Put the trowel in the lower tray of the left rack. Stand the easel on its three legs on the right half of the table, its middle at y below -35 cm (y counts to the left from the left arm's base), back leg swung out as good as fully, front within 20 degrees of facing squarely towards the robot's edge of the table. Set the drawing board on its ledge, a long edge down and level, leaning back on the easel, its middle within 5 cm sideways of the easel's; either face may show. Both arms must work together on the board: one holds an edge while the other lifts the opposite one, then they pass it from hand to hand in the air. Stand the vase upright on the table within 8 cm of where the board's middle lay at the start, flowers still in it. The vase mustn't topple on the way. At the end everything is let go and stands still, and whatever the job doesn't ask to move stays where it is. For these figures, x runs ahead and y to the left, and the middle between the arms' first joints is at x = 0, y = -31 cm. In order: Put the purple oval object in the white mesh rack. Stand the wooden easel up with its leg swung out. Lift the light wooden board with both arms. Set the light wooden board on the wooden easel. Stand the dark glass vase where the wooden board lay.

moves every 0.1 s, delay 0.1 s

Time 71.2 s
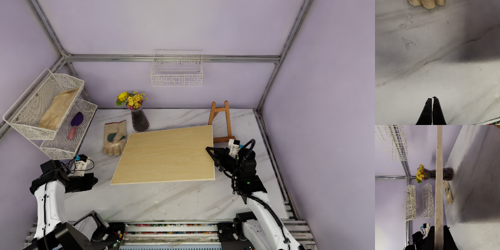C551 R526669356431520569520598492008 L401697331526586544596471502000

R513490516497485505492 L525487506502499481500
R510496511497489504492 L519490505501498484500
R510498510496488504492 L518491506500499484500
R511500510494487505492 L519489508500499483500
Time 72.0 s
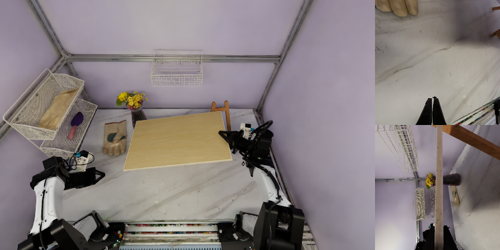C551 R541661372425515565514599493008 L410691336546574548584446501000

R505511503489488506492 L523479520501499473500
R501514496488491505492 L524476522502498471500
R493516487488492505492 L524474523503498470500
R490516484488491505492 L522472525503498469500
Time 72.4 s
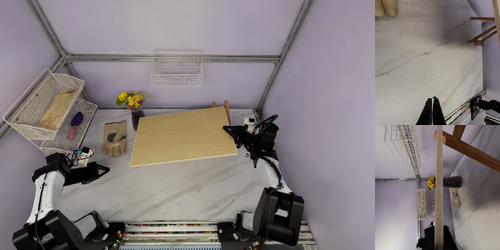C551 R545660378424514563514599495008 L415687340560564548572431502000

R490515485488492506492 L521472525503498469500
R491515486489492505492 L521471526503498469500
R492514488489493505492 L521471525503498469500
R494514490490495504492 L520476522502499470500
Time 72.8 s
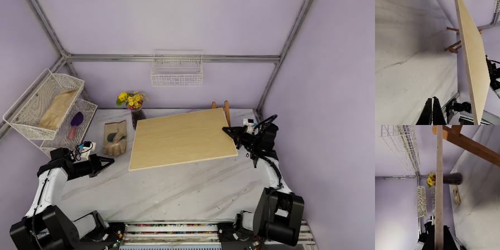C551 R544660376422514560513599494008 L420680347573544552551414501000

R496512493491497504492 L515482516501499477500
R498509495493499503492 L512480515502500480500
R499507497495500502492 L510480514503500482500
R499506498496500501492 L510483512503500484500
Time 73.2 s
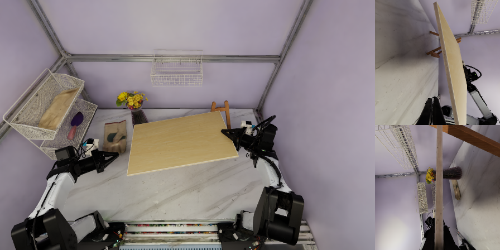C551 R543662374419515556511599489008 L426675353580523555527404501000

R499505499497500501492 L509484511503500486500
R499504499 L506484509503500490500
R500503499 L505485508504501492500
R500502499 L505489507503500493500
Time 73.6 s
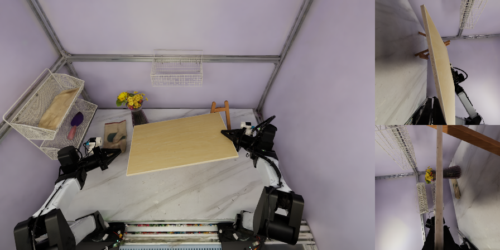C551 R543663374418516556510599487008 L428671356582512556514401500000

R500502499 L506493506502500492500
L506494506501500492500
L504494506502499493500
L502495504502499496500
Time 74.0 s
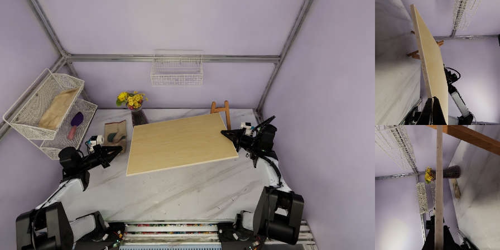C551 R543664374418516556510599486008 L430669358584505555507400500000

L501497502502498498500
hold
L500502501
L501503501
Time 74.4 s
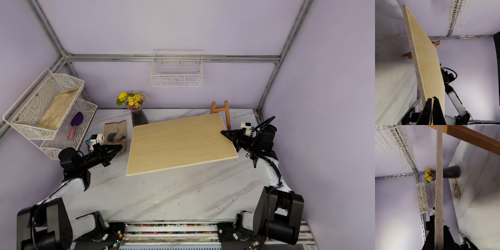C551 R543664374418516556510598486008 L430667358584503554504400498000

L501503501
L500503501
L499502501
L499502501
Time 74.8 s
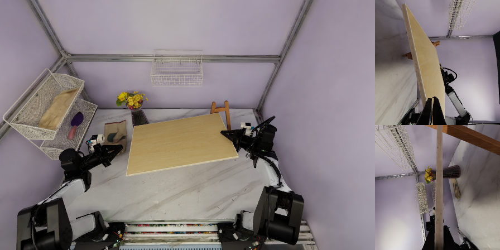C551 R543664374418516555510599486008 L430667358583502555504400498000

hold
hold
hold
hold
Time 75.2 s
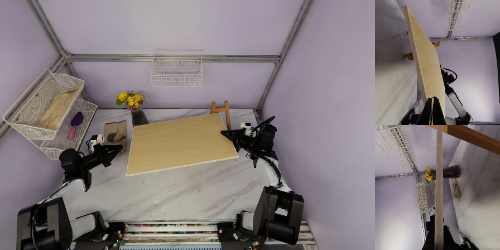C551 R543664374418516555510599486008 L430668358583502556504400498000

L500501500500501500540
L500501500500501500540
L500500500500501500527
hold
hold
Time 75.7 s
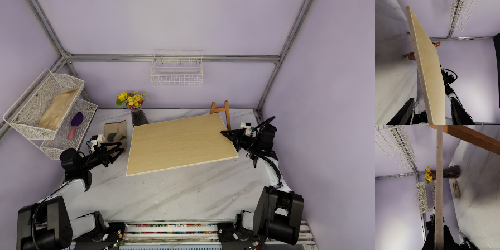C551 R543664374418516555510599486008 L430668359583502556504400499041

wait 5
L503501501498501498500
L507504503495502495500
L511508507490504492500
L515512509485505489500
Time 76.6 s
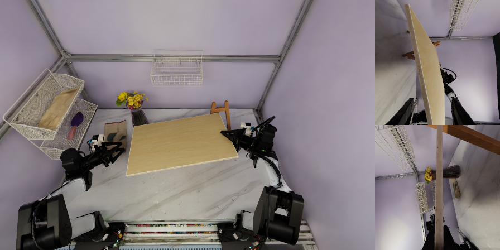C551 R543664374418516555510599486008 L431669359584502554502400501042

L521511512485507488500
L526506514488507489500
L519500512493504492500
L516492513499502495500
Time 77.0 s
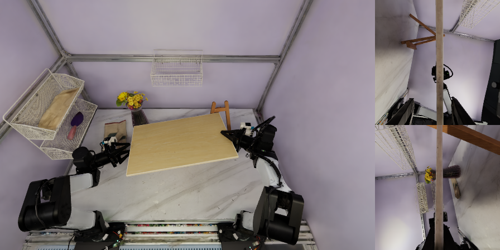C551 R543664374418516555510599486008 L439676361590501544492402518042

L514488513502501497500
L515491514502502498500
L514494512
L509496511
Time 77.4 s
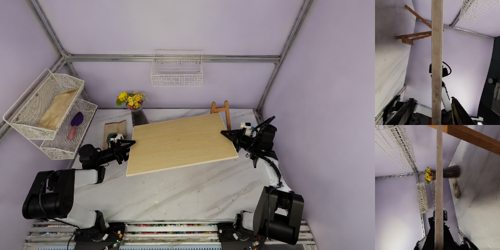C551 R543664374418516555510599486008 L445674364592498540490402518042

L507497510500499499500
L506498510499500499500
L507499510
L507499510499500499500
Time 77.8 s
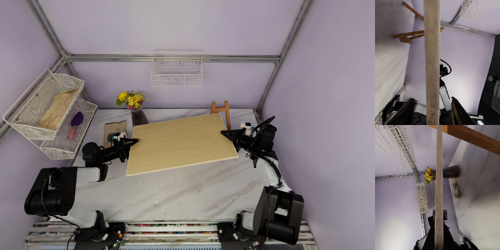C551 R543664374418516555510599486008 L448673365593498538491402518042

L508499509
L505499509
L503498508
L500499507
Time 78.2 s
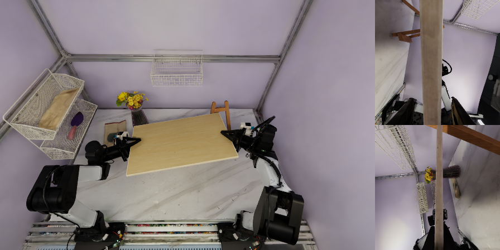C551 R543664374418516555510599486008 L450673366593498536491402518042

L500499507
L500500506
L500500506
L500500505
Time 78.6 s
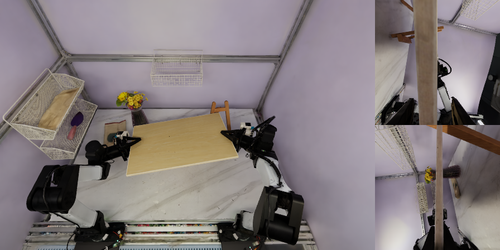C551 R543664374418516555510599486008 L450673367593498537490402518042

L500500503
hold
hold
L500501500499501500460
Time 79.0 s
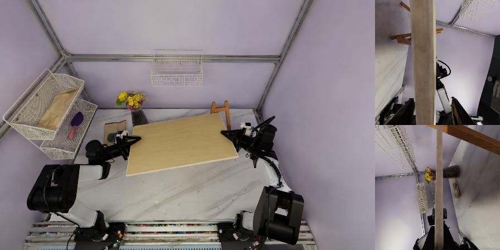C551 R543664374418516555510599486008 L450673368592497538490402518042

L500501500500501500460
L500501500500501500481
L500501499500501500493
L500500499500501500493
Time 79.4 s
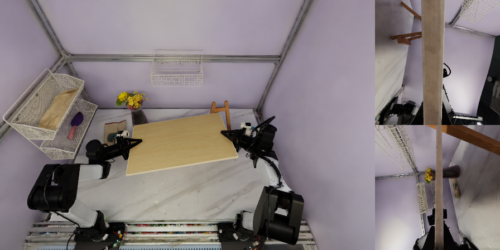C551 R543664374418516555510599486008 L450673368592497538490402518008

L500500499500501500493
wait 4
R499500500500500500540
R499500500500500500540
R501501501500501499530
R503503504500503498500 L500494499503499500493
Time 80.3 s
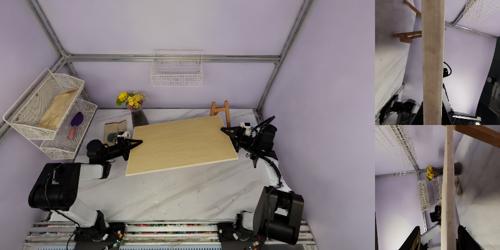C551 R542663373416514553507599485047 L451675368593499537490403522008

R503504504500503497500 L499493500504499500493
R503504504500503497500 L499493500504499500493
R503503504500503497500 L499494500504499500493
R502502503500503498500 L500494499504499500493
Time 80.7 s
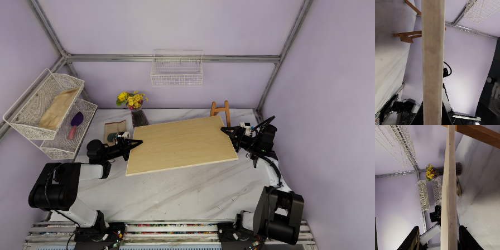C551 R542663373417515554508599486048 L451675368593499536490403522008

R501501503 L500494499503499500493
L499495500
R512498502 L499496500
R524497502 L499498500
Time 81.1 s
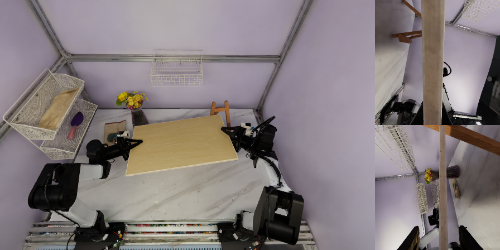C551 R543664374419516556510598485048 L451673367593498537490402520008

R536497500501500496500
R543503496501500494500
R536509491499499493500
R526516481498499490500
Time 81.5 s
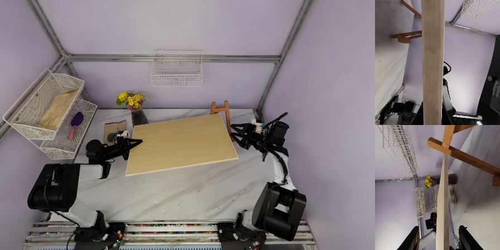C551 R556660376423520561516598489048 L451673368593498537490402519008

R519519474499500487500
R516520470500501484500
R517519469501503481500
R516515469502504478500
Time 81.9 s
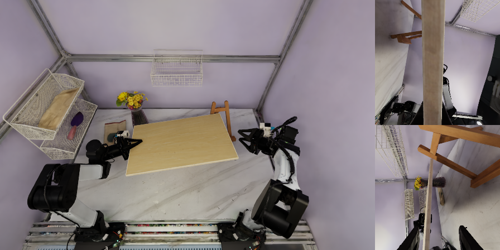C551 R564665370428530563530595489048 L451673368593497537490402518008

R515514470503505478500
R516517470502505478500
R517522471501506479500
R518523472500506480500 L505496504505500500493
